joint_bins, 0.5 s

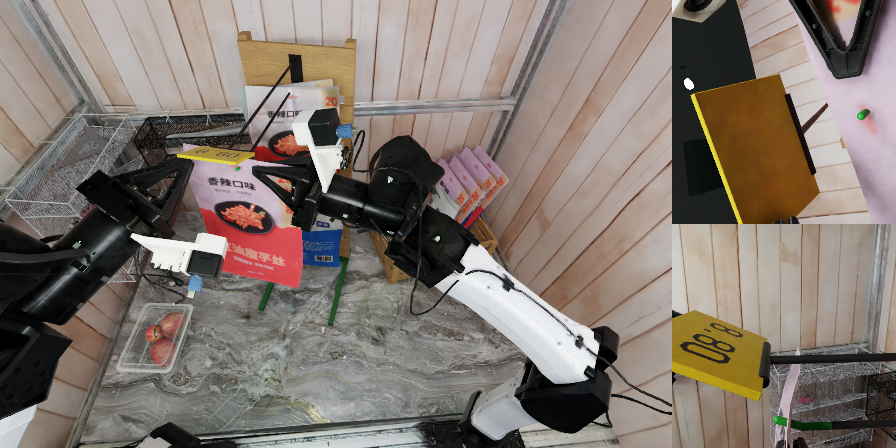R joints 49 87 105 -6 -21 4, 255 65 576, 34 92 20, 94 -35 -1, 3. L joints -28 60 100 -28 10 112, 222 151 617, 76 -61 22, 41 20 -89, 2. Camera -94 -9 858, 66 -4 -75, -8 -100 -1

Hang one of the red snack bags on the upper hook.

126 128 127 129 128 128 1 128 128 128 128 128 128 5
